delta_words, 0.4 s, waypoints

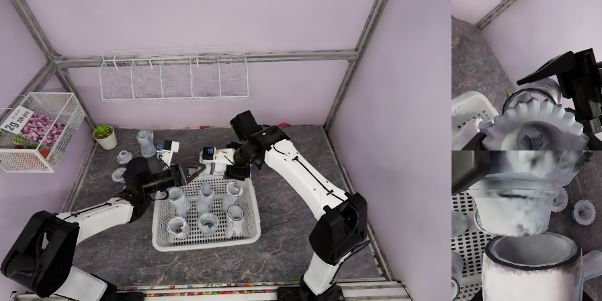R -1 642 460, -46 86 25, 5 -25 97, 57. L -88 627 447, 93 2 37, 23 -83 -51, 70. Camera 876, -1 77 64, 100 1 0

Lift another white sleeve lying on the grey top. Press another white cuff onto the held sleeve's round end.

R close 41 L right 4 up 3 away 8 ccw 1 tipright 1 close 42
